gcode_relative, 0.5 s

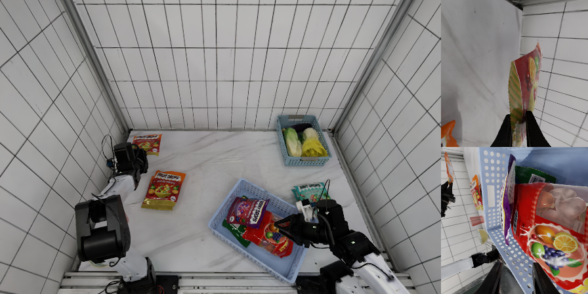R 160 -148 126, 35 73 -59, -27 -53 -81, 36. L 465 392 149, 86 7 -50, 50 5 86, 12. Camera -126 55 890, 65 0 -76, 0 -100 0

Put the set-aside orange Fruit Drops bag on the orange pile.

T1 G91 G1 X0.0 Y0.0 Z0.0 A0.0 B0.0 C0.0 S35.9
T2 G91 G1 X-63.8 Y-38.3 Z8.4 A-0.1 B0.9 C-1.8 S0.4
